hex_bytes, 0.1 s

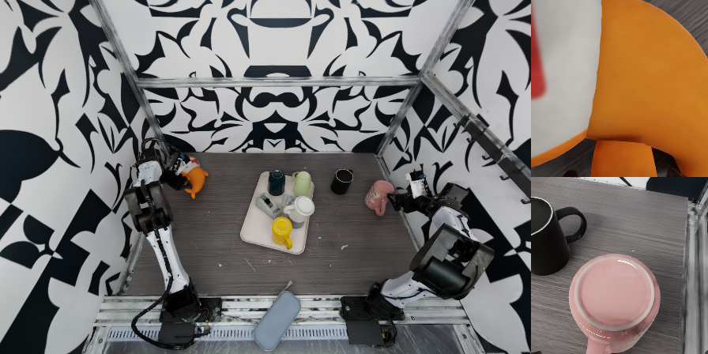R 532 723 499, -19 56 81, 96 -5 26, 90. L -375 832 637, 29 87 40, 81 0 -59, 54. Camera 885, 1 78 63, 100 -1 0

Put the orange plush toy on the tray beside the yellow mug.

7FB80480A8008008000828008008008008008006E7
